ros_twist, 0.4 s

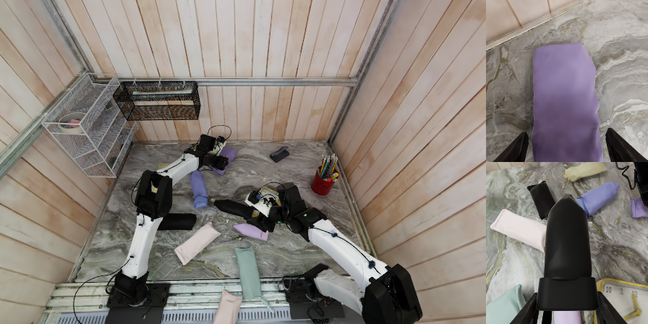R 225 -97 154, 30 74 -60, 92 -39 -2, 52. L 576 47 51, 56 -33 -76, -50 -86 0, 79. Camera -122 -52 880, 64 -2 -77, -2 -100 0

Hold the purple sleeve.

right_twist: {linear: {x: 0.000, y: 0.000, z: 0.000}, angular: {x: 0.00, y: 0.00, z: 0.00}}
right_gripper: {position: 0.011}
left_twist: {linear: {x: 0.018, y: -0.012, z: -0.066}, angular: {x: 0.00, y: 0.00, z: 0.03}}
left_gripper: {position: 0.080}
